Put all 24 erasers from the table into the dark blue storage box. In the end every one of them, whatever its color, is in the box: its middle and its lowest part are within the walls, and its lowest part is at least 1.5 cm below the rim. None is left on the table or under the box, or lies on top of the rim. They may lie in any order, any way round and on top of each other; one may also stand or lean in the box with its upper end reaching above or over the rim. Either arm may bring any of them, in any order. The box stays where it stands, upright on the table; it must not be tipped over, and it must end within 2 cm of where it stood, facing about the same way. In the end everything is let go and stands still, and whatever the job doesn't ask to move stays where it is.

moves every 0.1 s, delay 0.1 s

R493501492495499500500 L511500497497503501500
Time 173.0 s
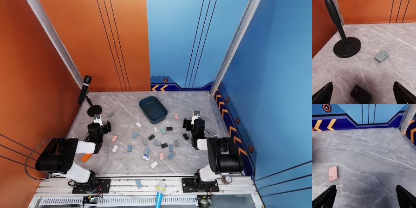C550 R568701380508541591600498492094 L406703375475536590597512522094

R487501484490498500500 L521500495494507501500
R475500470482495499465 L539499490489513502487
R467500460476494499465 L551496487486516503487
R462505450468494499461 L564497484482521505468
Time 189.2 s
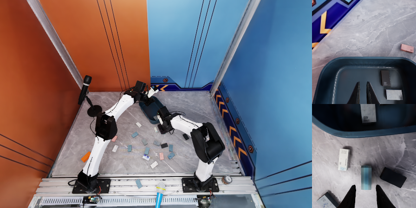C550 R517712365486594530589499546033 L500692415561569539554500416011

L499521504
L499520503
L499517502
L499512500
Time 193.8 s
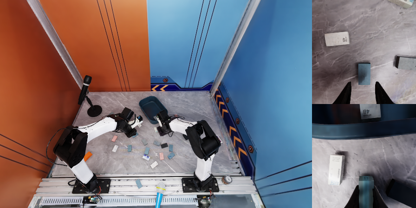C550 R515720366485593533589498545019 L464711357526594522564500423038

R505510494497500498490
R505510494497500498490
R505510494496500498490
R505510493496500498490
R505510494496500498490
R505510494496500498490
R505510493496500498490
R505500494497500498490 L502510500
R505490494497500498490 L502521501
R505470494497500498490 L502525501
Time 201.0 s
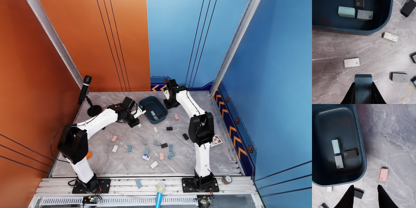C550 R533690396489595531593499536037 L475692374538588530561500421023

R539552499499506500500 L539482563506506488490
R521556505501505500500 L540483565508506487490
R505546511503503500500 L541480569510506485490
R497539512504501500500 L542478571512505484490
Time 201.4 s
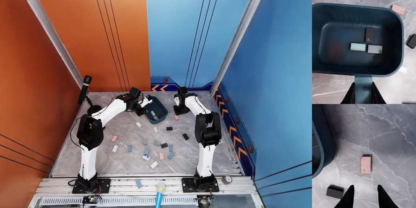C550 R545704394492595529596499529037 L487694395546583531558498419023

R497530509 L537486564511505485490
R498527504 L532495555510505486490
R498524501 L521502535507504489490
R499523499496501499500 L513503522506504490490
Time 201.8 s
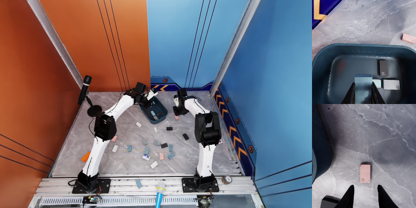C550 R544706397491594534596499529037 L498699413556575535555498417023

R499524497495501499500 L507491512506503492490
R499524496495500499500 L506479512508502492490
R499519496496500499500 L504476511508501493490
R500511496 L503477509507501494490
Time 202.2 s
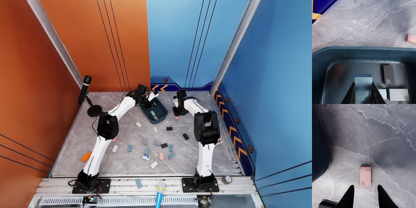C550 R544711396491595531596499528037 L499703414558574535554497416023

R500504498 L502476508506501495490
L502473508506501495490
L502473508506501495490
L502475507506501496490
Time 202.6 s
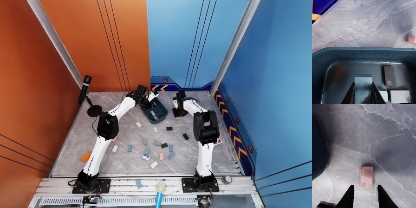C550 R544711396491595531596499528037 L499703415559573535554496416023

L502477506505500497490
L502481503504500498490
L502485501503500499490
L501489499
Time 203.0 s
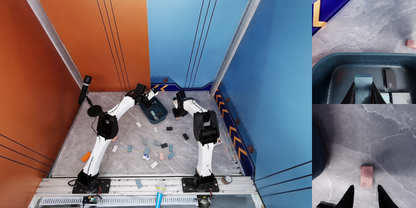C550 R544712396491595531596499528037 L499700417561570537554498416023

L501493499
L500497499
hold
L500504499
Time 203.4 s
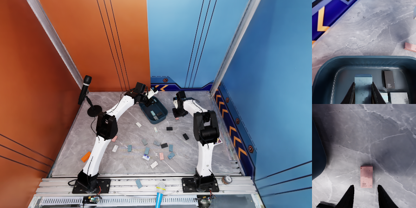C550 R544712396492595531596499528037 L499697417562569538554499416023

L500504499
L500504499
L500504499
L500504499
L500504499
L500504499
L500504499
R501511500 L501512500
R502522499 L502521501
R501526500 L505536503
R501524504 L506548505
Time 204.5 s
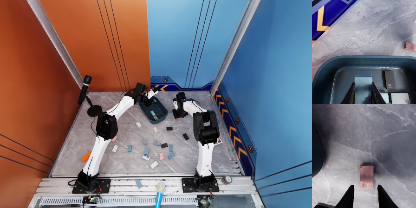C550 R544716394492595529596500528037 L500699417562569538554499416023

R500517508 L506552507
R500512508 L507558506
R500510507 L505558504497500502490
R500511505 L503553501496499502490
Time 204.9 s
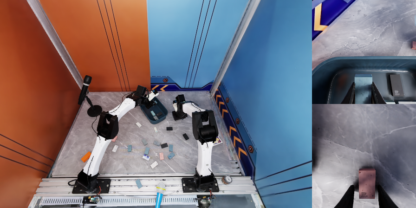C550 R544720395492595530596499528037 L501706419563567540553500415023

R500513504 L501541501496499502515
R501514502 L501533500497499501515
R501516500 L498518499497499501511
R501519499 L496508497496499502500
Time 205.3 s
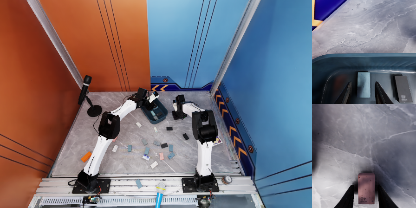C550 R544720397491594533596499528037 L502709419563567540553501415037

R501519497497501500474 L490490491494498504500
R501518495496501500474 L486470487493497506500
R502518493495501500486 L477448478492495508509
R502517492495500500490 L470428471492493510509
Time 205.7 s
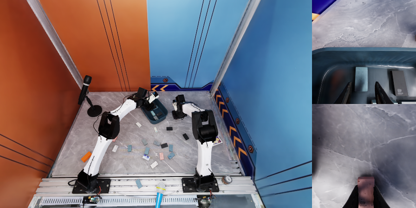C550 R544720398491593535596499528022 L499706416559572536554498416041

R502508493495500500490 L460437455491491512517
R502498493495500499490 L452455444489491514512
R501477494495499499490 L446495433485490516507
R501455496496497499490 L446523432484489517500
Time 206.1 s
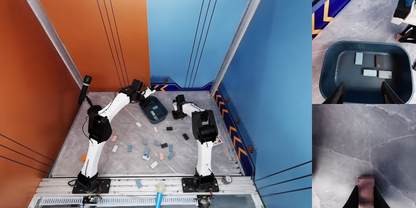C550 R544720397491594532596499528022 L488683401550578537559500420057

R493431502498494500490 L449548435483489517500
R486413507501490501490 L452556441485489517500
R466415510503488501490 L464556460489489514500
R447426508501486501490 L475555475492490512500
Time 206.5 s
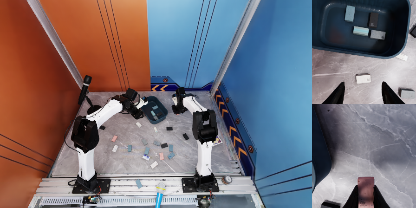C550 R541699402491594533594498533022 L473698380532591525567496426058

R429457505498485501490 L488545492496492508500
R421489505494486500490 L495539499498494506500
R433526502491488499490 L498528502499496504500
R447542501491491499490 L497525501498497504500
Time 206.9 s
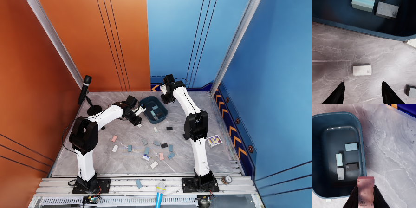C550 R518685408484591537588497547022 L471705378527593526570499429058

R472542498493494499490 L496524498496497504500
R487531502498496501490 L495524496495498504500
R496513505 L495525494494498504500
R498503507503499503490 L495525494494498504500
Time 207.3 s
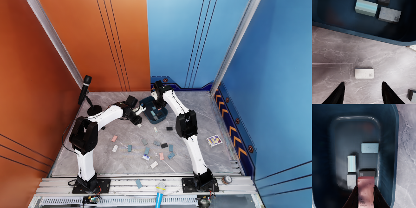C550 R508702405485595526584499554022 L471706380527592528571501429058

R497490509505499504490 L496522494494498504500
R497487509505499503490 L497513495496499502500
R498488506503499503490 L499503498
R499489504503499502490 L499498498
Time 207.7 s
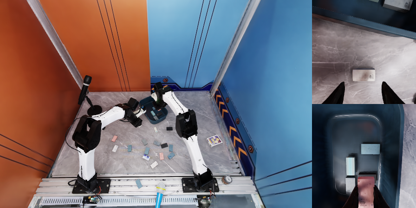C550 R507702406484595527584499554022 L470712378524594524572500430058

R499489504502500502490 L499498499
R500490504 L499498499
R499491503 L499498499
R500496500 L500498499
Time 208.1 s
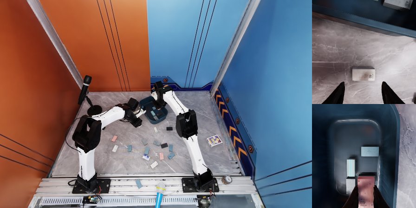C550 R507699408482594530584499554022 L470712378523594523572499430058

R501500497 L500498500
R501501497 L501497500
R500501498 L501497500
L501497500
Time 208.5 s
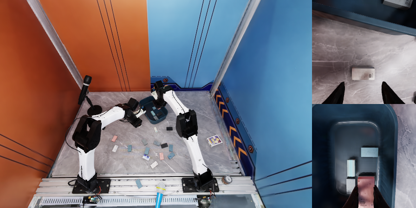C550 R507699408482594529584499554022 L470712378523595523572499430058

L501497501
L501497501
L501497501
L501498501
R499508502 L501509501
R498516504 L500522501501502500500
R496528506 L500526502
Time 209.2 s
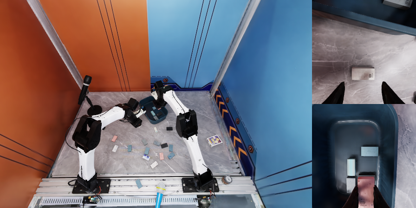C550 R507699408482594529584499554022 L470712378523594523572499430058

R495542508 L501527502
R496548507 L503523504
R497549508 L503522503
R498547506 L502521502
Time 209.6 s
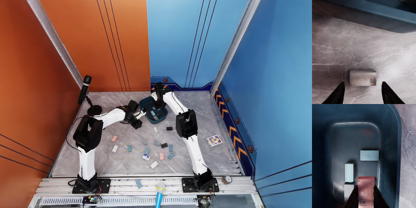C550 R506704410481593531584499554022 L470717378524594524571500430058

R499544504 L501521502
R499536501498500499516 L500521501
R500531500498500499516 L500522500
R502516497497500499512 L499522499
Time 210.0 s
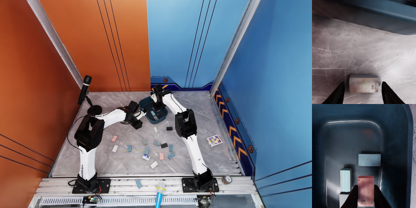C550 R505710411481593532584499555037 L470719379524594525571500430058

R503500495497500499500 L500522499
R505478486497502499500 L500519499499501501474
R505458478497503499500 L499518498498501501474
R505446458498506499500 L497518497498500502485
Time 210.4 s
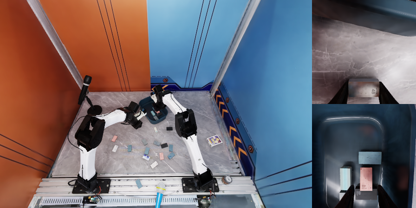C550 R506709409482594529584499554037 L471720379525593526571500430044

R503437444500509499500 L497517496497500502490
R499454425500510499494 L497508496497500502490
R495478417498511498494 L497499497497500502490
R495512418497512498500 L498480498498501501490
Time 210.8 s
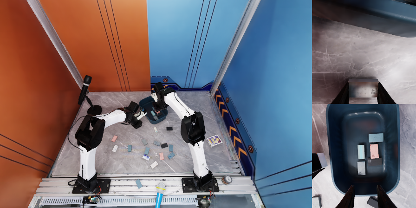C550 R506688387483594530587500549032 L471720379525593525571500430041

R495532426498513498500 L500461500499502499490
R497549449499514498500 L505437507504504494490
R496554470502514499500 L509418512509507490490
R496548495504512500500 L515413521511508487490
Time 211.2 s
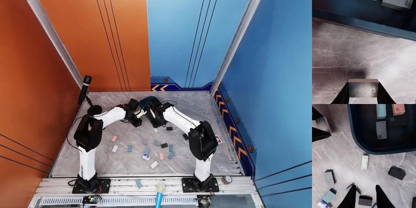C550 R504700363489596525591500542032 L472708380528593525569498428041

R498541505505510501500 L520417528511508487490
R498524511505507501500 L530446541510508487490
R499519508504504500500 L538474548508509488490
R502517504501503498500 L543514555505509489490
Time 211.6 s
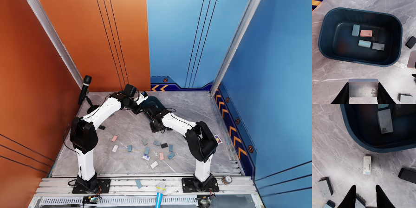C550 R504706364488595530593501536032 L480682391543582537564501424041

R504518500500502497500 L544539557503509490490
R506518498499502496500 L541543553504509490490
R506519498498502496500 L539533551508508489490
R505517497498501496500 L531519541510507489490
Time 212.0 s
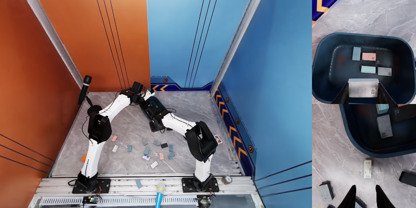C550 R503707365487594531594501535032 L492693406552578534558496419042

R503511498499501497500 L524512533510506490490
R502504499 L515506522508504493490
L510502516506503495490
L505501512505502497490
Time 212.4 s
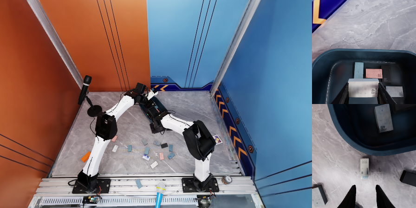C550 R505710364491595530594499534032 L498698414559572536555496416042

L504501511504502497490
L503503509504501498490
L502504509503501498490
L501505508
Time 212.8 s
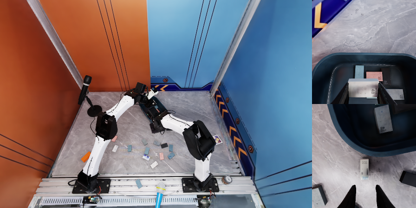C550 R505710364491595531594498534032 L500696415561570537554498416042

L500506505
L499504503
L499499502
L500497501
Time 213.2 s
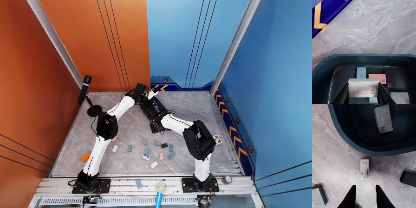C550 R505710364491595531594498534032 L500699416562569537553498415042

L500498500
L500498500
L500498499
L500498499
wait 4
R498506501 L501507500
R497513503 L503514502
R496519505499501500500 L506528503
R495525506 L508542503
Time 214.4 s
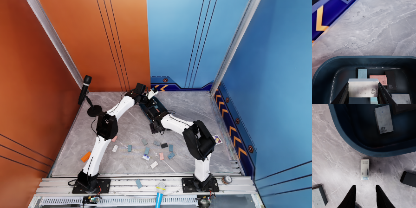C550 R504711365491595531594498534032 L500698417562568539553499415042

R495526507 L508552502
R495523509 L507555500497500502490
R496518509 L506543499497500502490
R496516508 L505530499
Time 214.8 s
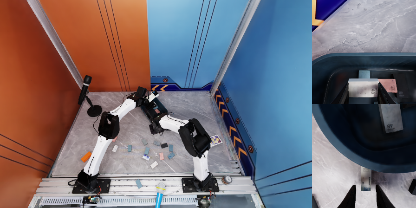C550 R503718366492595529594498533032 L501711419562569538553499415042

R497514507 L504519500500499500516
R498513506 L504513499500499500516
R500514505 L502502497499499501512
R500514504 L500488495
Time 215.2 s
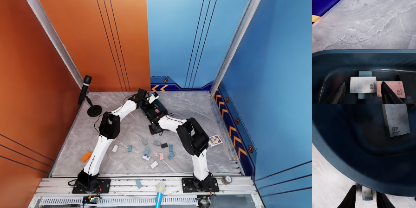C550 R502720367491595530594498533032 L501713420562568539553499415056

R501515503 L493467493497498503500
R501515503 L487445492496497504500
R502514502499501500475 L470430489495495506495
R503514500499501499475 L453425484494493508495
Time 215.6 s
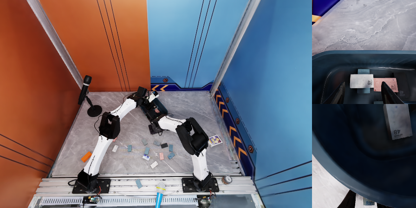C550 R502720368490594532594499533018 L500704418561570537553498416055

R503514498498501499489 L428445479492491511490
R504514498497501499493 L412464479491490512492
R504505497497501499493 L406490478490490513490
R504496495497501499492 L408510477489491513493
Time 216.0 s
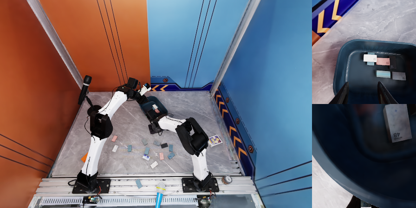C550 R501720369490594533594499533015 L477688415552576538562497421042

R503477494498500499490 L413522476489493513500
R503458493 L417523476490494513500
R501433498501497501490 L418517477492494512500
R497409506506494504490 L418511478493494512500
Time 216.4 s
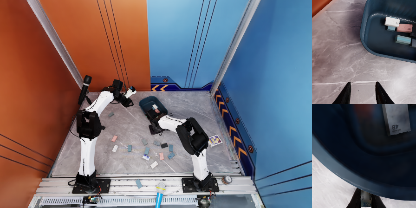C550 R503717366493596528594497533015 L450697410541586532569494428038

R492400524510492506490 L418510478494495512500
R490405535510490506490 L418513478493495512500
R491437551508490504490 L427520477492496512500
R491468561506489502490 L436525478492496511500
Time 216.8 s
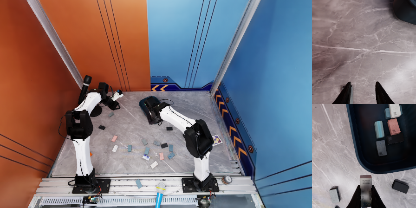C550 R498691376484591538592500539015 L427702407532590531575496434038

R490504565503488500490 L460527481493498509500
R487520566502488499490 L479529485494500507500
R486519560504488501490 L493520491496501505500
R484511556507488503490 L498514493497501504500
